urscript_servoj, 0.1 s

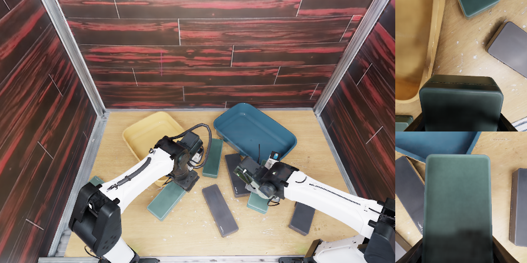R joints 47 81 61 -61 31 70, 243 -168 140, 47 -24 -85, -44 -90 1, 68. L joints -37 92 76 -64 -3 1, 264 123 137, 16 -5 -99, -60 -80 -6, 69. Camera -123 70 896, 63 0 -78, -1 -100 0
servoj([0.8214, 1.4120, 1.0714, -1.0595, 0.5445, 1.2213]) # right
rq_move(71) # right
servoj([-0.6431, 1.5988, 1.3183, -1.1233, -0.0562, 0.0207]) # left
rq_move(68) # left

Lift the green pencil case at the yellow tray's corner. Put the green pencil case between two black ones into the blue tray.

servoj([0.6938, 1.4470, 1.1146, -0.8722, 0.4395, 0.8349]) # right
rq_move(105) # right
servoj([-0.6040, 1.6697, 1.3911, -1.1689, -0.0930, -0.2187]) # left
rq_move(103) # left
